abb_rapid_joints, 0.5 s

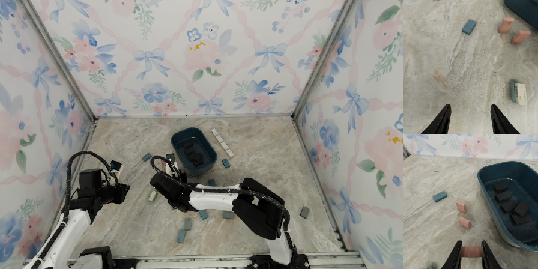R joints 62 115 74 0 41 33, 334 90 119, 85 19 -50, 19 -98 -4, 24. L joints 5 57 29 -22 13 16, 278 288 105, 64 -19 -75, -27 -96 1, 45. Camera -113 -22 907, 63 -2 -78, -2 -100 0
T_ROB_R: MoveAbsJ [62.4,114.9,73.9,-0.2,41.5,33.0], vmax, fine, tool0;
T_ROB_R: g_MoveTo 23.8;
T_ROB_L: MoveAbsJ [5.4,57.2,29.2,-21.9,13.3,15.6], vmax, fine, tool0;
T_ROB_L: g_MoveTo 45.2;

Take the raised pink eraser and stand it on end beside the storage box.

T_ROB_R: MoveAbsJ [64.1,136.3,108.3,-43.0,54.3,67.0], vmax, fine, tool0;
T_ROB_R: g_MoveTo 12.3;
T_ROB_L: MoveAbsJ [9.9,63.3,36.3,-28.7,0.7,1.9], vmax, fine, tool0;
T_ROB_L: g_MoveTo 45.5;
